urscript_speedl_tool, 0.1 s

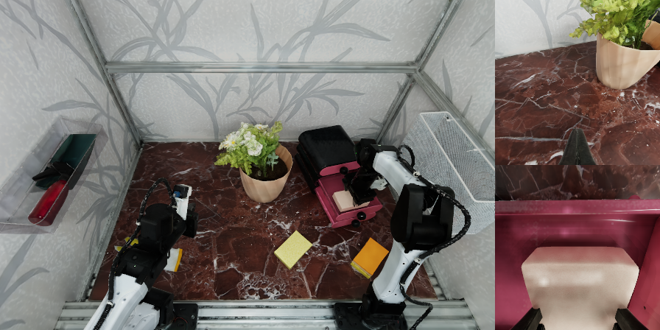R 381 782 496, -1 100 2, 24 2 -97, 57. L -168 675 394, 27 43 86, 95 -1 -30, 0. Camera 882, 0 77 64, 100 0 0

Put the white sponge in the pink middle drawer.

speedl(in_tool([0.000, 0.000, 0.000, 0.00, 0.00, 0.00]), a=5) # right
rq_move(117) # right
speedl(in_tool([0.000, 0.000, 0.000, 0.00, 0.00, 0.00]), a=5) # left
rq_move(255) # left
